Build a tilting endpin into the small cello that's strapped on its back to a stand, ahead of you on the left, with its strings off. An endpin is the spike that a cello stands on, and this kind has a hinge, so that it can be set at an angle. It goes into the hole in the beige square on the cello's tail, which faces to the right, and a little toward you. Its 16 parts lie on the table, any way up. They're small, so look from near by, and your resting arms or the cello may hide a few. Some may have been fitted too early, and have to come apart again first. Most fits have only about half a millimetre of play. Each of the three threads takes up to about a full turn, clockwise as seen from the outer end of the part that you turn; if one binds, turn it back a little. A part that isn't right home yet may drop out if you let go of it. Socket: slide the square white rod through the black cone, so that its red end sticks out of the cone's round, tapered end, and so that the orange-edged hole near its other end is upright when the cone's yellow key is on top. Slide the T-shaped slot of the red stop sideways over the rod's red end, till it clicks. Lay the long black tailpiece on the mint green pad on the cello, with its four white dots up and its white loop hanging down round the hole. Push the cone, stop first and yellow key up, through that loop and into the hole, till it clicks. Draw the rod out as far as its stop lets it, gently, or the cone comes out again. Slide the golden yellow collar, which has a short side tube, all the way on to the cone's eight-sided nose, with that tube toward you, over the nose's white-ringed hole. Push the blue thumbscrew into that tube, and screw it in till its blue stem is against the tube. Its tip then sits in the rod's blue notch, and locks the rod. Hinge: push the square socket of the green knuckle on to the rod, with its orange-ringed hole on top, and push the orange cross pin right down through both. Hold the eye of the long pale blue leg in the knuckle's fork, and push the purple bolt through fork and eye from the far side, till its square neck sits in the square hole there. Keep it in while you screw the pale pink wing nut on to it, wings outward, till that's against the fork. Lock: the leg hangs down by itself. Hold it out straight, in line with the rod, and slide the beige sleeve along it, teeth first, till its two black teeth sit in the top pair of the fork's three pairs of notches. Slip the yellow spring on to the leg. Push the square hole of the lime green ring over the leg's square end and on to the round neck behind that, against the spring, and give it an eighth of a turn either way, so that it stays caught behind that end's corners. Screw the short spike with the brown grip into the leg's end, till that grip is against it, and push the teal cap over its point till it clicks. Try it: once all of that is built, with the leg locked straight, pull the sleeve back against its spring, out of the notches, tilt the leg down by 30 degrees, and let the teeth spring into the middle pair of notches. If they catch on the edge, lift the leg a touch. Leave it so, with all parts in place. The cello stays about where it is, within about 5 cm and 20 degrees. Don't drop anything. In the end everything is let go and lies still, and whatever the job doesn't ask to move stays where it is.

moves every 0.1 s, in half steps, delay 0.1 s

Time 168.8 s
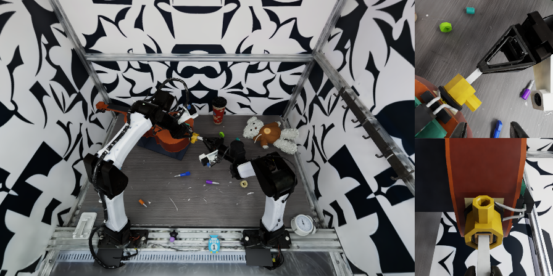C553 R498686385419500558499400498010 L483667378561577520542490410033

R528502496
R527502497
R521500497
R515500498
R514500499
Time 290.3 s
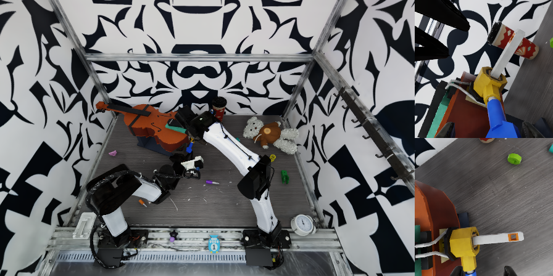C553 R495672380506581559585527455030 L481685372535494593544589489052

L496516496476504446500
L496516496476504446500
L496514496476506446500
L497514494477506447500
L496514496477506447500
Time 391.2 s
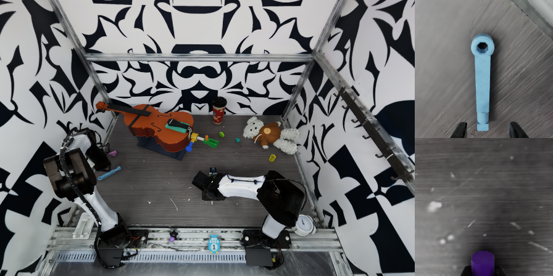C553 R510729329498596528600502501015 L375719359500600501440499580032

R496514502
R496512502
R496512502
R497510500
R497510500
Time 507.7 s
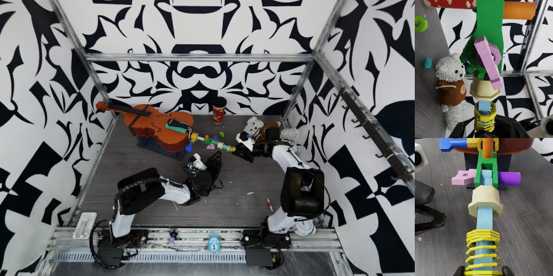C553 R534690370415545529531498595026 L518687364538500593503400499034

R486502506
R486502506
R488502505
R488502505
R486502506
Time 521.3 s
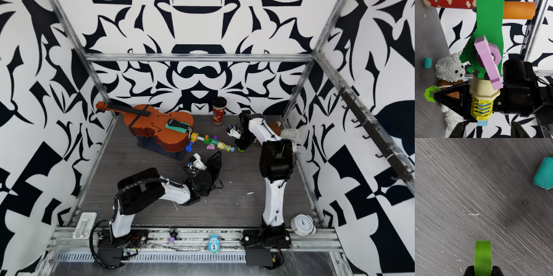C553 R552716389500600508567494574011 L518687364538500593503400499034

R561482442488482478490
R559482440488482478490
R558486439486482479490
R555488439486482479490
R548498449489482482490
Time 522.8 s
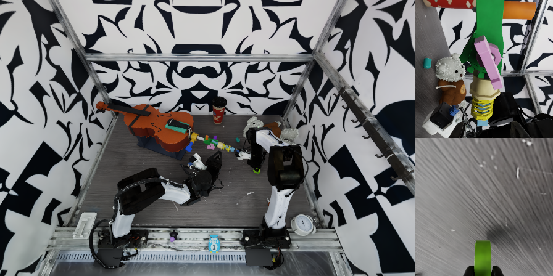C553 R569721361521596484552503585011 L518687364538500593503400499034

R505510524510498498490
R505504524510498498490
R505500524508498500490
R505500524507498498490
R507500522507498498490
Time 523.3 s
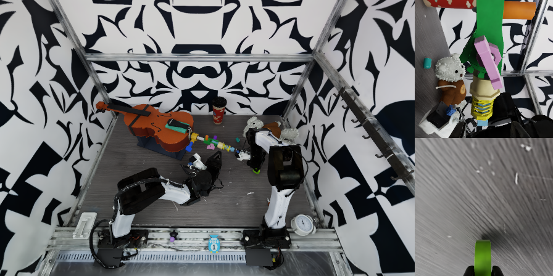C553 R569723361521597485552502585011 L518687364538500593503400499034

R504498522507498498490
R505498521507498498490
R504498517
R502498515
R504498514
R502498513
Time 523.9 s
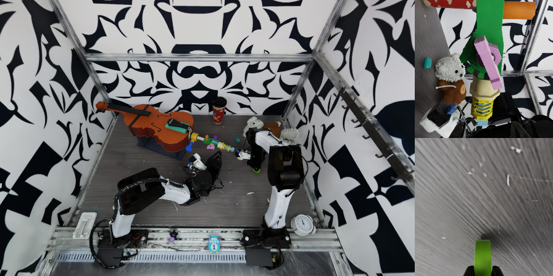C553 R570723362522597487551500586011 L518687364538500593503400499034

R502500510
R500502506
hold
hold
hold
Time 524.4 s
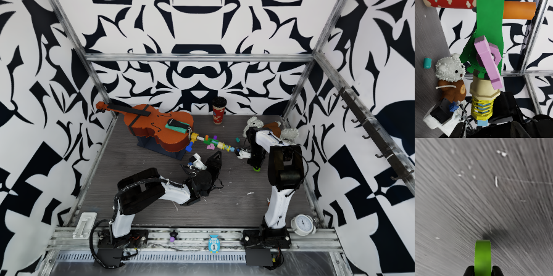C553 R570722364522597489551498586011 L518687364538500593503400499034

R499504499
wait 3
R500502500
R500506500
R499510499
R499512499
R500512497
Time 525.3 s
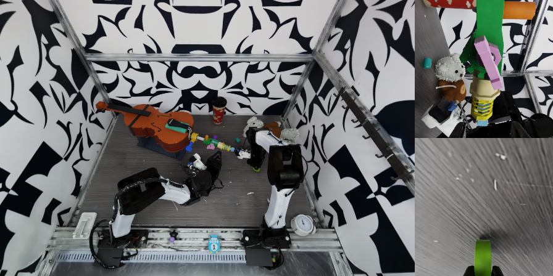C553 R570723364522597489551499586011 L518687364538500593503400499034

R500514494
R501512493
R500512492
R499510489
R501510487
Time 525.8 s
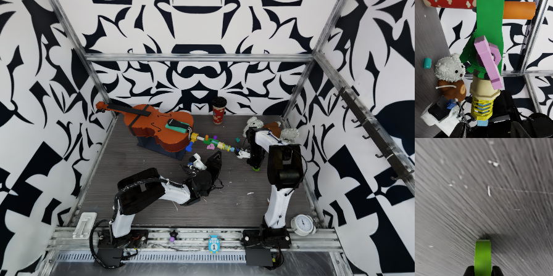C553 R570724365522597490551498586011 L518687364538500593503400499034

R501508487
R501510487
R500500500500500500490
hold
R500498500
R500496500
hold
R500496500500500500521
R500496500500500500521
R500496500500500500517
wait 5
R493468502
R488440505
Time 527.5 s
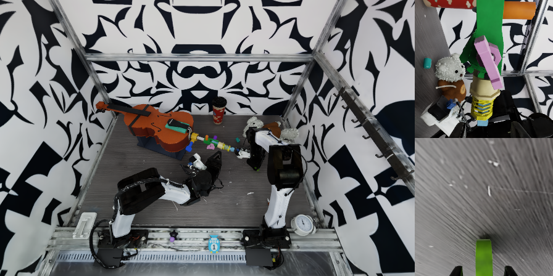C553 R570724365522597490551498586031 L518687364538500593503400499034

R483416509
R481404507504502498500
R481394507510506498523
R483384509517510496523
R488372513528518493512
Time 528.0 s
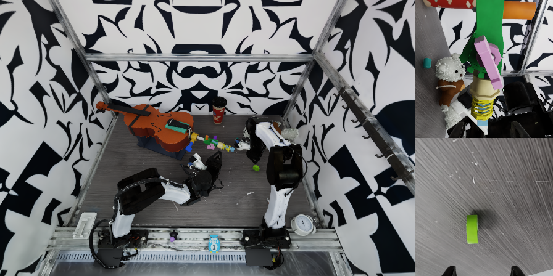C553 R568709370522597493551494586047 L518687364538500593503400499034

R488364513535524491500
R489384503539530492500
R490406496539532492500
R494432489541536494500
R492446490544538494500
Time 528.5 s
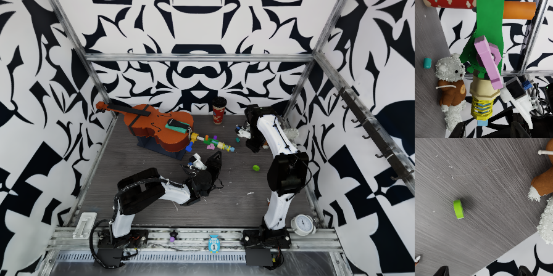C553 R565689374527596510561475575053 L518687364538500593503400499034

R493460493547540496500
R492466500550540499500
R493470505552542502500
R493470507555542504500
R492474506557540506500
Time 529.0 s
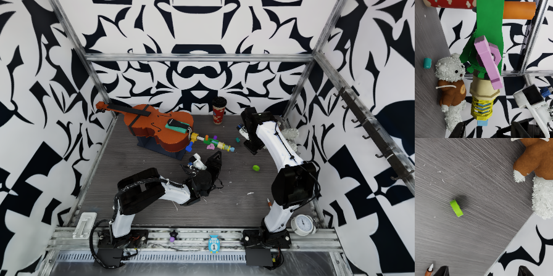C553 R564684369534591523573460555053 L518687364538500593503400499034

R492474506560540508500
R493478505561540510500
R495478506562540512500
R496480507562540515500
R495482509563540517500
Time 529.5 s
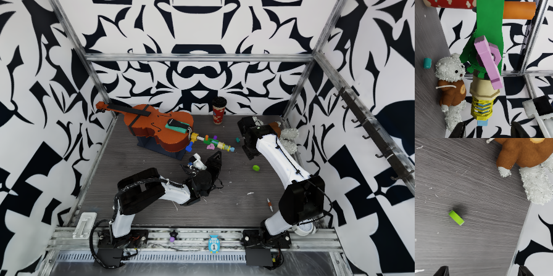C553 R563684365538585537583451528053 L518687364538500593503400499034

R495486509563538519500
R493488507563538519500
R495492509563538522500
R493492510565538524500
R495498509565536526500
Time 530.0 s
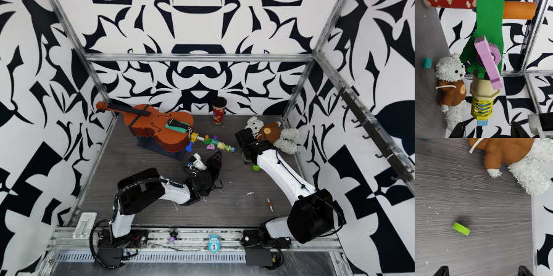C553 R562687362541576550588453498053 L518687364538500593503400499034

R495500509565536529500
R495508509567534531500
R495512512565534532500
R493528510565532532500
R495538512564530534500
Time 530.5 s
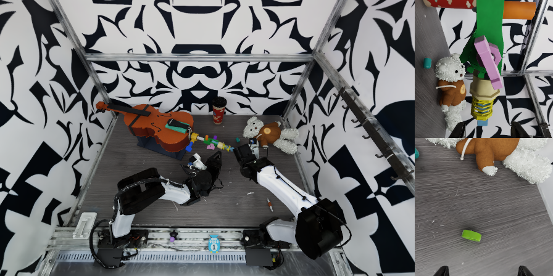C553 R563696358543567561590467473053 L518687364538500593503400499034

R494524516557524530500
R495522517552522528500
R495518520551518527500
R498530514547516523500
R499528510539514519500
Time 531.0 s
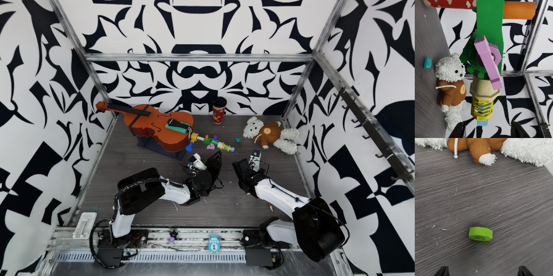C553 R564709356543560568589484458053 L518687364538500593503400499034

R500516521536512517500
R501504528533510517500
R504500528530508514500
R507498525527508511500
R507496522523506510500
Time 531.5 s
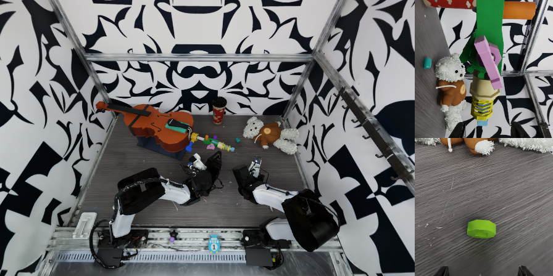C553 R565717356543556571588492453053 L518687364538500593503400499034

R505496521522506509500
R505496518520504507500
R504500517517502508500
R505500515517502508500
R501494514516502506500
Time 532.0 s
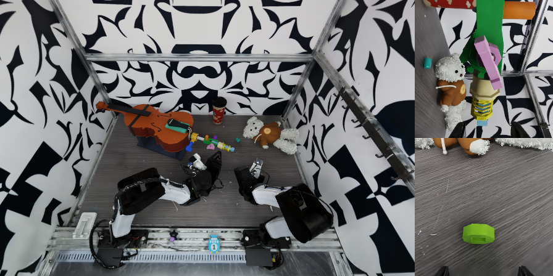C553 R566720357544553572587495451053 L518687364538500593503400499034

R496490513515500508500
R495486512515500508500
R496486510513500506500
R496488507512500505500
R496488507512500505500
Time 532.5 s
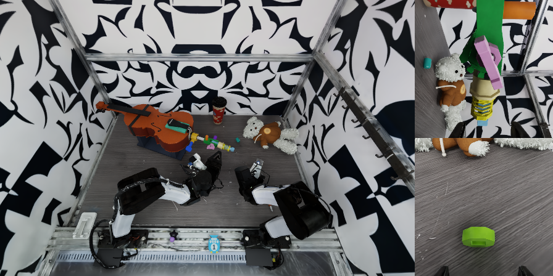C553 R567720358544552573587497450053 L518687364538500593503400499034

R496490507512500505500
R496490507509500505500
R497492506506500503500
R499494504
R499496501
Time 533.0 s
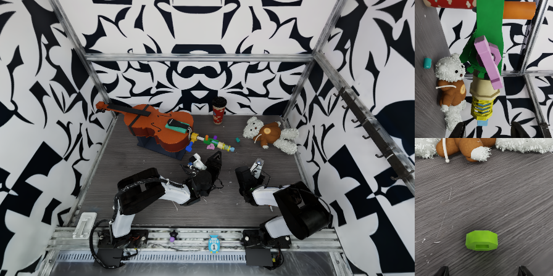C553 R566719359543550575587501450053 L518687364538500593503400499034

hold
hold
R506510514
R513520525
R513522525
R506520527500500500500
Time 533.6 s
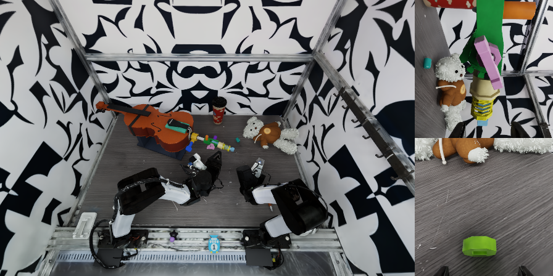C553 R568721360544550574586500449053 L518687364538500593503400499034

R500512530
R501512528
R501508528
R499504528506498503500
R499506528
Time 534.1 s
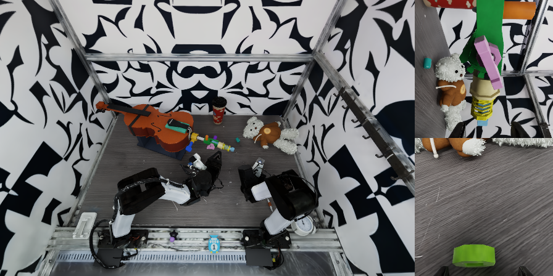C553 R570725363545551573586499448053 L518687364538500593503400499034

R500508527
R500508524
R498504520
R497500516
R495498514
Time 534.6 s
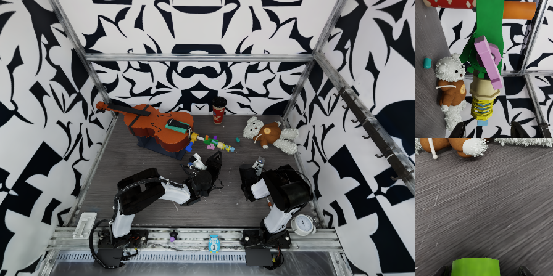C553 R571727366545550574586500448053 L518687364538500593503400499034

R495500512
R496500510
R496502507
R497502506500500500460
R499502504500500500460
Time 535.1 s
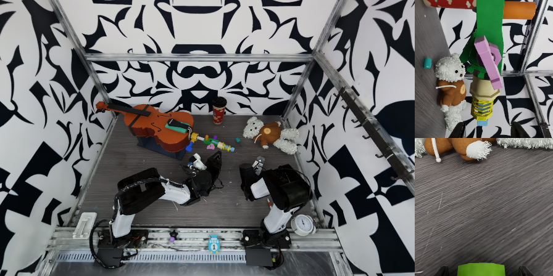C553 R571726367544550575586501449044 L518687364538500593503400499034

R499500501500500500466
R500500500500500500468
R500500500500500500468
R500500500500500500468
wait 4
R500470500 L491466495505504515500
R500438500497498500490 L481434491511510529500
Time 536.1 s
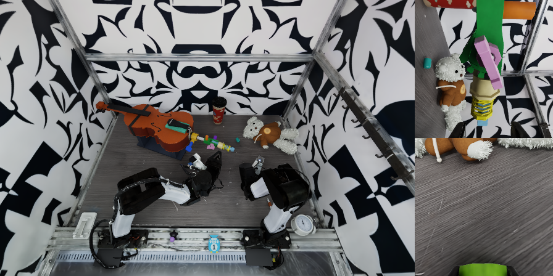C553 R570726367544550575586501449033 L518687364538501593503400499034

R499430499487488496490 L474410482516516542500
R496440496474478493490 L473400476521520546500
R495486482458468487490 L473426479523520553500
R491520471447460484490 L476458479521522560500
R488528465447456487490 L480484477520522564500
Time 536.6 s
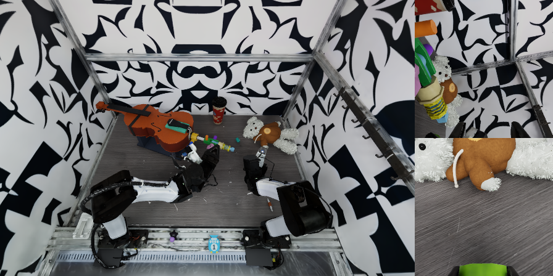C553 R570713370538552576590498457033 L514668360546497589520403487034

R483522468453454490490 L483488477522524563500
R477512469459452492490 L488490478526524558500
R474508469462450495490 L489496479527524557500
R474506466463448496490 L493504481528526555500
R471504463466446499490 L498508482530526554500
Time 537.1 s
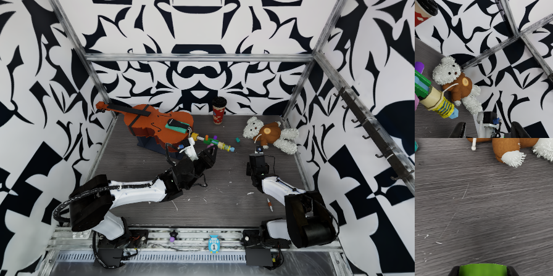C553 R568716365523569568597485483033 L510664357557502582547417469034

R467502462469444502490 L503510484531526552500
R464500459470444503490 L506514487532526548500
R461496462473442506490 L512522489534528546500
R458492462476442508490 L512526492535528545500
R456488463479442511490 L518534498538528545500
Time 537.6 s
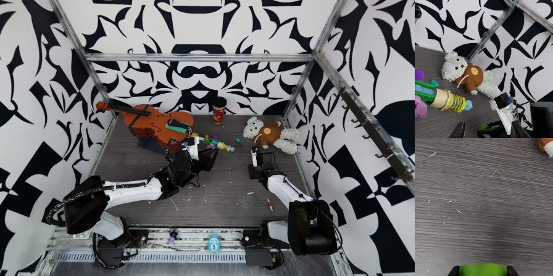C553 R565716360503580560598485515033 L511666355568506573561440449034

R453486463482440514490 L524544500539528543500
R451480464485440516490 L530562506539528543500
R450476466488440519490 L533566508540530539500
R448472472491440522490 L533568511543530536500
R446472473494440524490 L532568513544530532500
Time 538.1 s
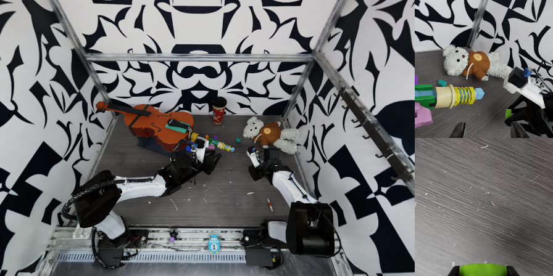C553 R560712357480584551589493546033 L516676357577512563563469429034

R449474476496442526490 L530568514545530527500
R451476477497446527490 L528566514547530523500
R455478478498456526490 L522544512540526515500
R455472484503456527490 L516512506530518506500
R456466490506454529490 L513480501522512496500
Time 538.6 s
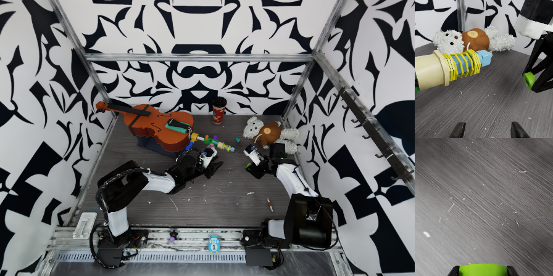C553 R555708357458580543573502569033 L520695360583518553554495416034

R457458499512452535490 L510466501518508492500
R458452505515452537490 L506472503512504492500
R458448505519454541490 L504480504508502494500
R458442508521458543490 L503482506507502495500
R457438512525462544490 L503486506506502497500
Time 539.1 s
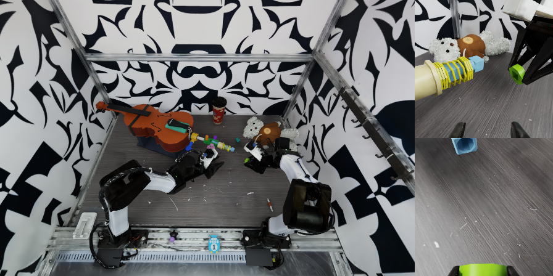C553 R551702362437568537553503585033 L521693360585513551551500414034

R457438512525466544490 L503492506
R461448505520472537490 L502498504
R459458501511480529490
R459466498505486524490 L500504500
R457470499504490520490
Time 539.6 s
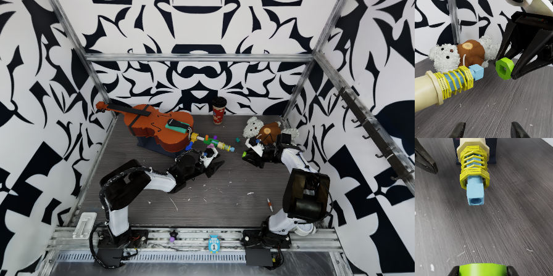C553 R547695367422551535540498592033 L521691360586511550550501414034

R459474498501492517490
R462478498498494517490
R466482496497494516490
R467482495494494516490
R467484492494494516490
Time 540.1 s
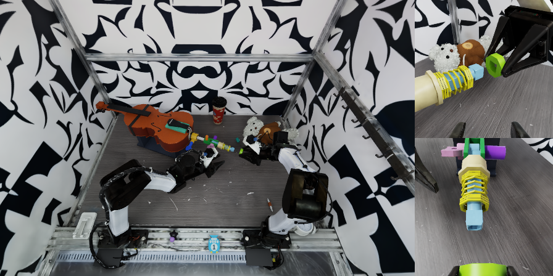C553 R543692369419547535537494593033 L521691360586511550550501414034

R471486490492494515490
R475490489492496515490
R479492487491496513490
R481494485491496513490
R482496481489496512490
